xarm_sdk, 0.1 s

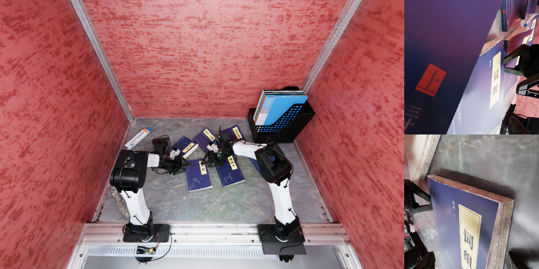R 347 30 34, -13 73 -67, 13 -66 -74, 60. L 327 142 35, 14 -83 -53, 8 -53 84, 60. Camera -119 62 883, 63 -1 -78, 0 -100 1
right.set_servo_cartesian([346.5, 29.6, 33.6, -132.3, -0.4, 10.5])
right.set_gripper_position(568)
left.set_servo_cartesian([326.9, 141.8, 34.8, 122.3, -0.2, 9.3])
left.set_gripper_position(562)

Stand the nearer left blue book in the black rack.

right.set_servo_cartesian([339.1, 38.9, 27.2, -133.6, 0.8, 10.5])
right.set_gripper_position(563)
left.set_servo_cartesian([323.0, 133.6, 30.2, 123.4, 1.2, 9.4])
left.set_gripper_position(560)
